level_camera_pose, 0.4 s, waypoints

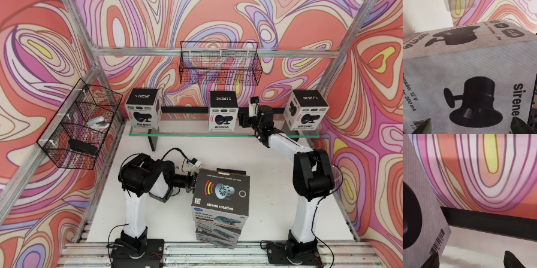R 224 675 729, -28 33 90, 96 12 25, 57. L 28 785 388, 99 2 -17, -1 -99 -15, 69. Camera 881, 0 75 66, 100 0 0
R556669432472533590596512525057 L507696347599502483499401485069

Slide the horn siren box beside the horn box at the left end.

R557670433475535590597509523056 L507698345598502480499401486069
